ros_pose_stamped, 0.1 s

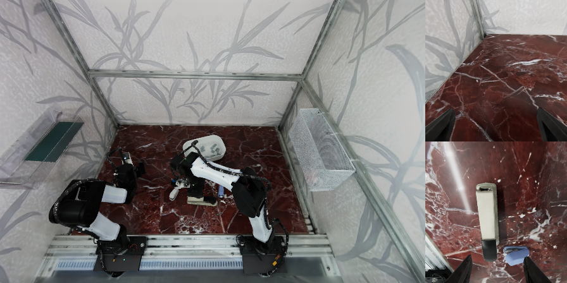R 215 -22 102, 0 -11 -99, 99 -11 1, 57. L 367 357 86, 85 38 -36, 36 -92 -14, 93. Camera -130 -64 901, 63 -2 -78, -1 -100 3
right_pose: {position: {x: 0.2148, y: -0.0217, z: 0.1016}, orientation: {x: 0.743, y: 0.667, z: -0.038, w: 0.043}}
right_gripper: {position: 0.0567}
left_pose: {position: {x: 0.3666, y: 0.3567, z: 0.0858}, orientation: {x: -0.817, y: -0.113, z: -0.542, w: 0.160}}
left_gripper: {position: 0.0930}

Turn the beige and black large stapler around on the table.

right_pose: {position: {x: 0.2053, y: -0.0301, z: 0.0904}, orientation: {x: 0.734, y: 0.672, z: -0.073, w: 0.057}}
right_gripper: {position: 0.0560}
left_pose: {position: {x: 0.3667, y: 0.3567, z: 0.0858}, orientation: {x: -0.817, y: -0.113, z: -0.542, w: 0.160}}
